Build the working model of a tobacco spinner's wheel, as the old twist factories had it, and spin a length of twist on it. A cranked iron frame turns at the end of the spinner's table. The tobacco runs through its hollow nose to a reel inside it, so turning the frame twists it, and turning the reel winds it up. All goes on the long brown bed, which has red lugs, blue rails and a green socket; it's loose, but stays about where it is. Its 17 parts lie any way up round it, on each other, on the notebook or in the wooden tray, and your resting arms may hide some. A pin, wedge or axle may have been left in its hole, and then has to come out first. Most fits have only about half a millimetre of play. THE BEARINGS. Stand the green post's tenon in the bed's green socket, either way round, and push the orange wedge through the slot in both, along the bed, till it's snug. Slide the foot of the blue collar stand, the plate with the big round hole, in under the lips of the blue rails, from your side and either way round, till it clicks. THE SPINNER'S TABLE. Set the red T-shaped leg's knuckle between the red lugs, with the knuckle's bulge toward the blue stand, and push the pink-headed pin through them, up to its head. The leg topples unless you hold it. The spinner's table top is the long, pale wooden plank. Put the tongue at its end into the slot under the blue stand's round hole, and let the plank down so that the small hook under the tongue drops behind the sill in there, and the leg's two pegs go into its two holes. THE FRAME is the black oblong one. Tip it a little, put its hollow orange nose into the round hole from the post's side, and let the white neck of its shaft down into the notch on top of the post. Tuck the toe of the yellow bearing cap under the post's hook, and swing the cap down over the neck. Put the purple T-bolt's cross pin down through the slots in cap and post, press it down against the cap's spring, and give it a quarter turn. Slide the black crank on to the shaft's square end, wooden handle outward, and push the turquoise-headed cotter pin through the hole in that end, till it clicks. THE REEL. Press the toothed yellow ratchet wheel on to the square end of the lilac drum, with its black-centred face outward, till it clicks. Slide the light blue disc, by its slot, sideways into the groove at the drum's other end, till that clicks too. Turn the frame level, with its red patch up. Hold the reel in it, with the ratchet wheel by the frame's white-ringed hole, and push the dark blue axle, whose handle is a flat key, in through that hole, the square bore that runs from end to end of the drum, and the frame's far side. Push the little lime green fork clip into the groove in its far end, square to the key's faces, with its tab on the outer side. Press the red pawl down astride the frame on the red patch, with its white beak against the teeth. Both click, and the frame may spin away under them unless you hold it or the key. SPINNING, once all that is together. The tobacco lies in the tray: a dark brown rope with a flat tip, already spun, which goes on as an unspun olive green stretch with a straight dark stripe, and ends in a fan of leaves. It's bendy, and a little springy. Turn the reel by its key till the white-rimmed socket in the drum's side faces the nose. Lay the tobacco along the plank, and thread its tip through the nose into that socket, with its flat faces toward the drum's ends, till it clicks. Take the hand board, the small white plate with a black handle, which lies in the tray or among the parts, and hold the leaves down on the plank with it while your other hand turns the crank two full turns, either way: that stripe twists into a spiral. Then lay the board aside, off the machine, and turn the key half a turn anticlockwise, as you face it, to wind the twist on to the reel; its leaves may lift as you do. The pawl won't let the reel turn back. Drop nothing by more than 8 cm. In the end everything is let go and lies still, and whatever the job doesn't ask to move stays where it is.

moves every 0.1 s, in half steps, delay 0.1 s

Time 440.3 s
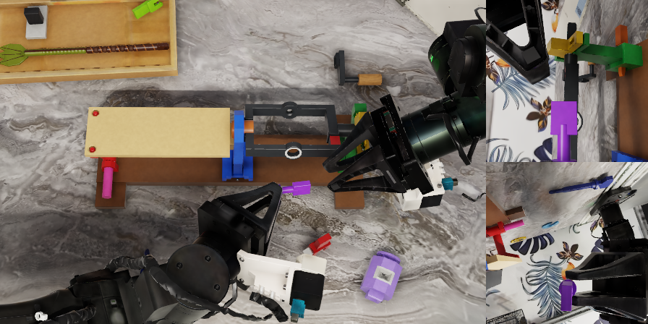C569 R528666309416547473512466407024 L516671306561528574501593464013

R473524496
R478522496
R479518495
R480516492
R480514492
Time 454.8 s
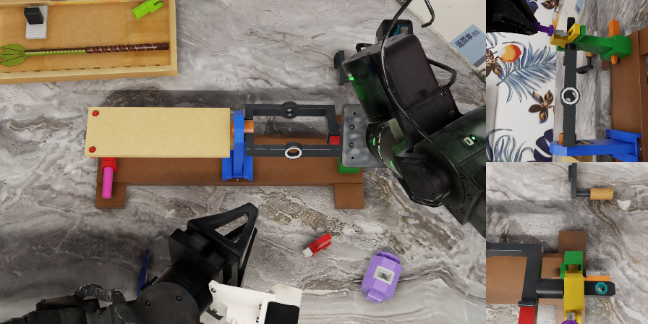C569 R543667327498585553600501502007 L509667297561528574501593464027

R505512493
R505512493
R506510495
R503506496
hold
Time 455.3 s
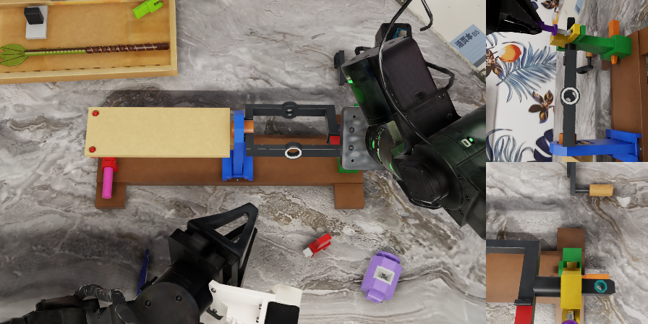C569 R543668326499586552600500502007 L509667297561528574501593464027

hold
hold
hold
R500504500
R500510500
R500510500
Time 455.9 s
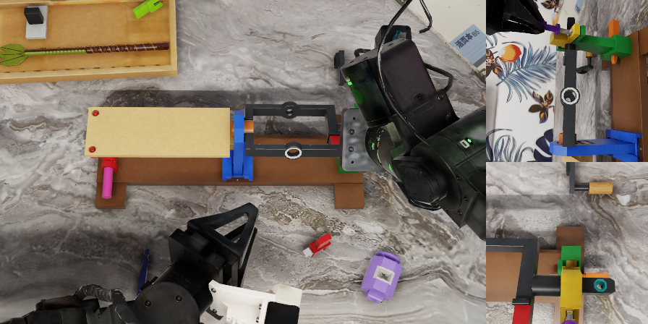C569 R543669326499586551600500502007 L509667297561528574501593464027

R500512500
R499512503
R499510503
R498510501
R498512501
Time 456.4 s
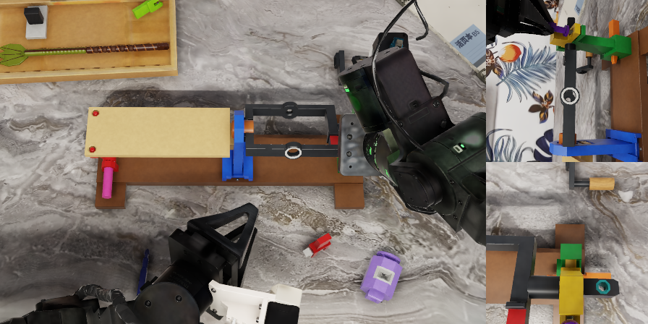C569 R543672326499586551600500502007 L509667297561528574501593464027

R500512500
R498508501
R500504500
hold
hold
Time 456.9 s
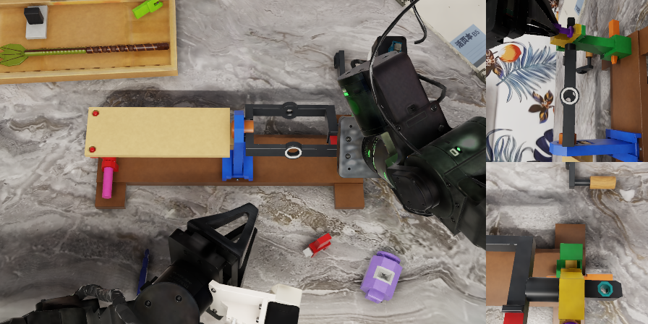C569 R543673326499586552600500502007 L509667297561528574501593464027

hold
R498502501500482500490
R498504501500466500494
R495506498498450501494
R493508499498442501494
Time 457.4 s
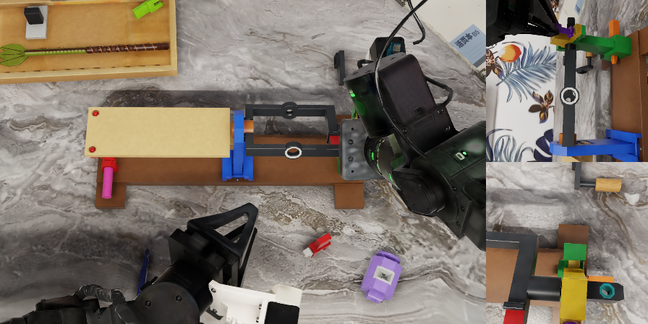C569 R543673326495585552600501509007 L509667297561528574501593464027

R492510497499438498494
R492512497498436496494
R492514497498434496494
R492514497498434496494
R491516496498434496494
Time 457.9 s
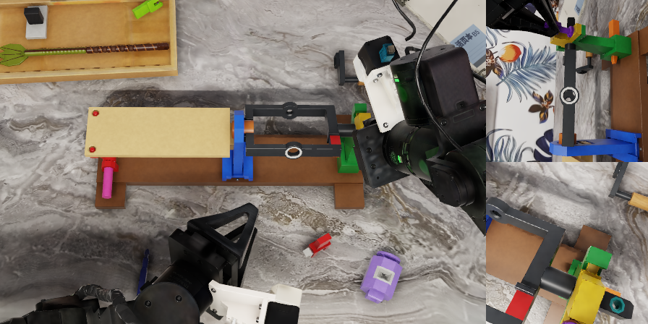C569 R543673326475585546590502544007 L509667297561528574501593464027

R491518496500434496494
R491520496498432496494
R491520496497432495494
R491520496495432496494
R491520496495432496494
